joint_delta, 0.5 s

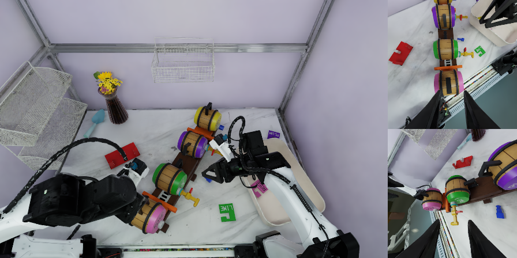R joints 14 66 57 -47 -49 -7, 226 -112 228, 15 83 -54, 65 -50 -57, 46. L joints -75 63 82 -81 -20 -38, 113 102 287, 44 -34 -83, -55 -83 5, 40. Camera -126 -55 884, 64 -1 -77, -2 -100 0

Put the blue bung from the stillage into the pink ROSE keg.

R528559467663662442501 L372439379493406348501
